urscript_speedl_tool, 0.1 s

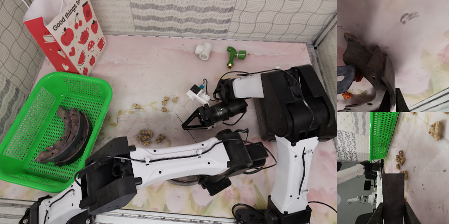R 49 657 284, -92 25 -30, 17 95 26, 26. L 93 676 118, -12 99 -4, 47 3 -88, 7. Camera 711, -1 89 45, 100 2 0

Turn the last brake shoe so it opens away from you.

speedl(in_tool([0.000, 0.000, 0.000, 0.00, 0.00, 0.00]), a=5) # right
rq_move(255) # right
speedl(in_tool([0.000, 0.000, 0.000, 0.00, 0.00, 0.00]), a=5) # left
rq_move(255) # left
